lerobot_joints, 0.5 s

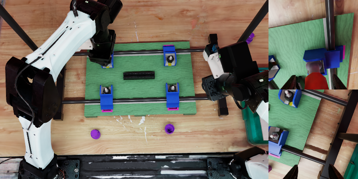R joints 21 67 52 -53 0 0, 248 -215 133, 36 13 -92, 34 -94 0, 50. L joints -28 122 107 -75 0 -108, 367 119 94, 0 0 -100, 99 -15 0, 54. Camera -7 3 846, 32 3 -95, -1 -100 -3
{"right_j1.pos": 20.9, "right_j2.pos": 67.0, "right_j3.pos": 52.4, "right_j4.pos": -52.8, "right_j5.pos": 0.0, "right_j6.pos": 0.0, "right_grip.pos": 53, "left_j1.pos": -27.6, "left_j2.pos": 122.3, "left_j3.pos": 107.3, "left_j4.pos": -75.2, "left_j5.pos": -0.2, "left_j6.pos": -107.9, "left_grip.pos": 58}

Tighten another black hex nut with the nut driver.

{"right_j1.pos": 20.9, "right_j2.pos": 67.0, "right_j3.pos": 52.4, "right_j4.pos": -52.8, "right_j5.pos": 0.0, "right_j6.pos": 0.0, "right_grip.pos": 53, "left_j1.pos": -27.6, "left_j2.pos": 122.3, "left_j3.pos": 107.3, "left_j4.pos": -75.3, "left_j5.pos": -0.2, "left_j6.pos": -107.9, "left_grip.pos": 19}
